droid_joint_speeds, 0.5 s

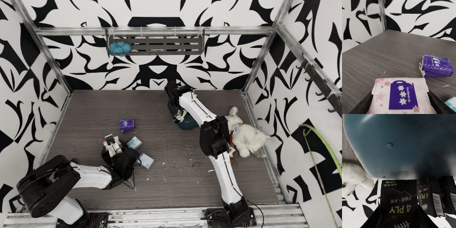R joints 26 138 129 -68 44 -107, 513 -198 121, 43 -57 -70, 80 60 0, 37. L joints -45 91 25 28 -68 -37, 311 214 90, 86 45 -24, 46 -89 0, 64. Camera -117 -31 879, 61 -4 -79, -4 -100 2

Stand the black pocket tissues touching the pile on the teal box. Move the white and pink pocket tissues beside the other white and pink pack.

[0.00, 0.00, -0.03, 0.07, -0.01, -0.02, 0.64, 0.01, 0.05, 0.02, 0.00, 0.03, 0.00, 0.33]
